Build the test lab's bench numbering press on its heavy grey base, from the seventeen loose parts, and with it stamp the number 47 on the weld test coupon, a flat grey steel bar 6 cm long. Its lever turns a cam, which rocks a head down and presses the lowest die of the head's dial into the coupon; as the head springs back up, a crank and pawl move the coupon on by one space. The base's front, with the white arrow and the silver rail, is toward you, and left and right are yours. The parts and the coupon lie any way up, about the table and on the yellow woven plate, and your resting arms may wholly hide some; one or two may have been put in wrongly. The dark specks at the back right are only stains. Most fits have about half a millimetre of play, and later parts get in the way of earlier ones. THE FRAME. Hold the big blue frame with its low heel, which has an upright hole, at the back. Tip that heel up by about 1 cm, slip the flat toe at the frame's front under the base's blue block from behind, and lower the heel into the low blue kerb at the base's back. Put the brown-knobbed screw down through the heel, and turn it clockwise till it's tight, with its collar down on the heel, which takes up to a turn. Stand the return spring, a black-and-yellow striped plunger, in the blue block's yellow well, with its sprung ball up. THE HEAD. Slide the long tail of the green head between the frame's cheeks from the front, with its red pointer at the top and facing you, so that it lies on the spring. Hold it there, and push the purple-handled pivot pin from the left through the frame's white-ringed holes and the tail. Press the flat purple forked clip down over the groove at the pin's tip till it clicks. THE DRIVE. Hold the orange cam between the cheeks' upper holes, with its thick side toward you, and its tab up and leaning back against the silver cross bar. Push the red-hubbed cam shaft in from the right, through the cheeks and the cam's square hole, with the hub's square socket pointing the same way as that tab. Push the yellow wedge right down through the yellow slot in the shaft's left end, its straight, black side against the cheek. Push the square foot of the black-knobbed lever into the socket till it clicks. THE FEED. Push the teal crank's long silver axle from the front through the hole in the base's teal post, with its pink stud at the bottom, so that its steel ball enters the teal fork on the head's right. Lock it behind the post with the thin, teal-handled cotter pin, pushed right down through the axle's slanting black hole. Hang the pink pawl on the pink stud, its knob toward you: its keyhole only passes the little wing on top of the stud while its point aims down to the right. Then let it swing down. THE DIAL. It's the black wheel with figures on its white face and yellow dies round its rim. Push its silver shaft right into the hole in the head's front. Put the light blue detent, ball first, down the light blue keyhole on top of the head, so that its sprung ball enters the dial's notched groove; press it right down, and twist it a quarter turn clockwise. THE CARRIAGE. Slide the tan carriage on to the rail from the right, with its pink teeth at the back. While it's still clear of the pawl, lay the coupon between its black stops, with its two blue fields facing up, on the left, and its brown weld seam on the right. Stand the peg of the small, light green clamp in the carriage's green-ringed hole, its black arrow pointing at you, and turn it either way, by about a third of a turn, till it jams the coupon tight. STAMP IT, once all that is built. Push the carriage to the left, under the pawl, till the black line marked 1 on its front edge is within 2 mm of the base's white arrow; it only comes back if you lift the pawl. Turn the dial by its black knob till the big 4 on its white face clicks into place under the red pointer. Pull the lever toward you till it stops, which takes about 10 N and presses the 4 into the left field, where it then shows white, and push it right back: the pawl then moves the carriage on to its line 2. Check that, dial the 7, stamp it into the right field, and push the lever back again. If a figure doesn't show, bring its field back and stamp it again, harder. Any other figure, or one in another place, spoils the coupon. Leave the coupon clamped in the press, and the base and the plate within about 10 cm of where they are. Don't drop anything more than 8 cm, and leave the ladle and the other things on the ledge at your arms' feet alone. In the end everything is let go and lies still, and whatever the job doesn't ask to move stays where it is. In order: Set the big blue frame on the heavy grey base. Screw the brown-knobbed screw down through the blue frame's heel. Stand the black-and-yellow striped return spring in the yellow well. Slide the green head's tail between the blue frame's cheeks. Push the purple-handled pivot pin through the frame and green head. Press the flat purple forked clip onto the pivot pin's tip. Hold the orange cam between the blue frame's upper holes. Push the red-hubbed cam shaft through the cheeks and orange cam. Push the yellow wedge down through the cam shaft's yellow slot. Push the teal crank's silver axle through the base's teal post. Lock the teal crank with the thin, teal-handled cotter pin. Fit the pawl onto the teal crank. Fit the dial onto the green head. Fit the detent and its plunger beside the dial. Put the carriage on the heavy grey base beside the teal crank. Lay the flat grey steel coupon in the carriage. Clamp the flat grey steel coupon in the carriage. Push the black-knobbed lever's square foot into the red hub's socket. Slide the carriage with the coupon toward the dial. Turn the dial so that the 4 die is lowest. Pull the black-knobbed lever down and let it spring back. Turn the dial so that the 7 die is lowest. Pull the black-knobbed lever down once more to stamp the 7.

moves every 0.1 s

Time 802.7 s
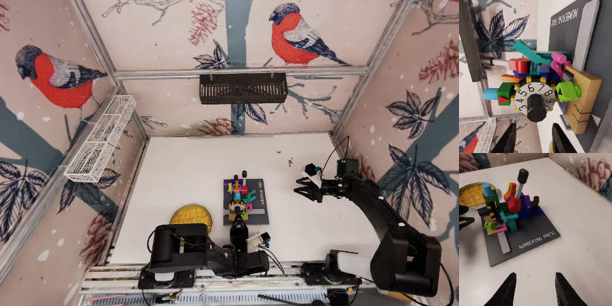C550 R564677353422551536543501590037 L505698329503515599503599485036

L495502503507497504500
L495501506506497503500
L495501508505497503500
L495500510504497502500
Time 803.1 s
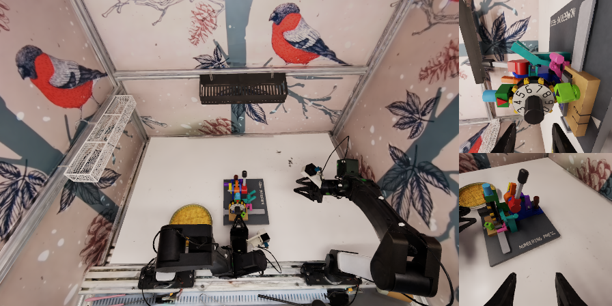C550 R564677353422551536543501590037 L506699330504512599500599488036

L496499511504497501500
L496500508503497501500
L497501505502498501500
L497501502
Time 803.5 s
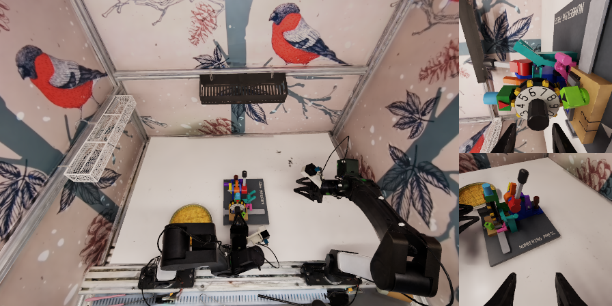C550 R564677353422551536543501590037 L505698332503510599500599490036

L497502502
L496503502
L496504502
L495504501
